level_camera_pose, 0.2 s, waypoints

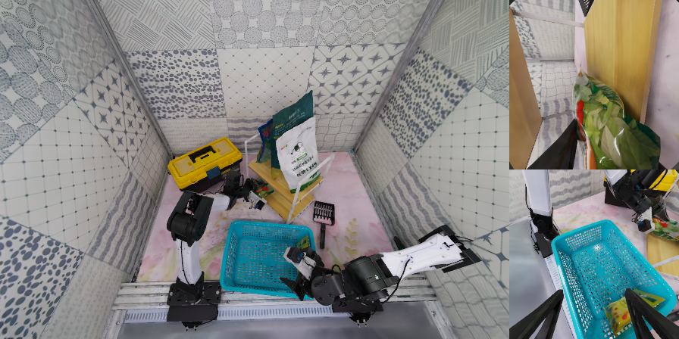R 104 678 150, -66 63 40, 53 1 85, 84. L 23 802 537, 79 41 46, -33 91 -24, 46. Camera 894, -1 78 63, 100 1 0
R526669287434563540553501585084 L506700384579541546467591476046

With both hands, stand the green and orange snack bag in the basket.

R520664285425547546545485588085 L507697385581536547469593482003
